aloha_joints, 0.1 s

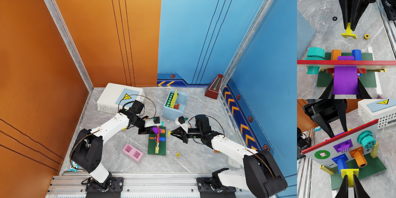R joints 19 75 31 2 -52 -17, 244 -81 140, 19 89 -40, 91 -31 -26, 11. L joints -30 93 66 -40 39 56, 261 37 143, -4 -70 -71, -100 7 -1, 34. Camera -127 61 900, 64 0 -77, 0 -100 0
[-0.520, 1.628, 1.156, -0.702, 0.686, 0.984, 0.36, 0.324, 1.310, 0.550, 0.039, -0.905, -0.302, 0.12]

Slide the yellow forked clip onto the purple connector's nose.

[-0.520, 1.628, 1.156, -0.702, 0.686, 0.984, 0.00, 0.337, 1.416, 0.552, 0.421, -1.085, -0.316, 0.00]
